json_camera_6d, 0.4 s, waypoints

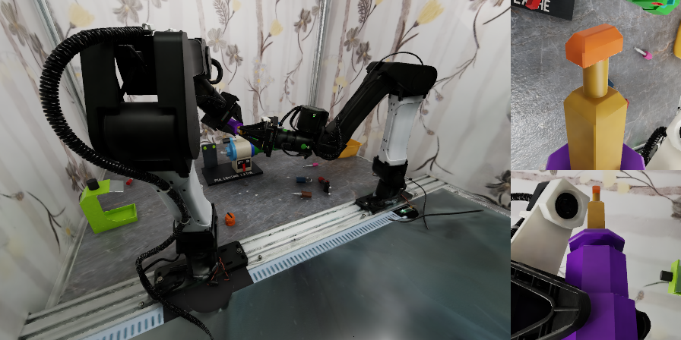R -32 -110 587, -98 -19 0, -16 79 59, 16. L -55 -123 600, 47 39 79, 59 -81 5, 35. Camera 430, 0 -88 -48
{"right": {"position": [-0.032, -0.110, 0.587], "rotation": [0.113, -0.580, 0.807, -0.156, 0.792, 0.590], "gripper": 0.016}, "left": {"position": [-0.055, -0.123, 0.600], "rotation": [-0.662, -0.442, 0.605, 0.586, -0.809, 0.050], "gripper": 0.035}}

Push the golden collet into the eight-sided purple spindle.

{"right": {"position": [-0.031, -0.126, 0.603], "rotation": [0.198, -0.565, 0.801, -0.162, 0.787, 0.595], "gripper": 0.000}, "left": {"position": [-0.036, -0.105, 0.584], "rotation": [-0.623, -0.358, 0.695, 0.564, -0.821, 0.083], "gripper": 0.000}}
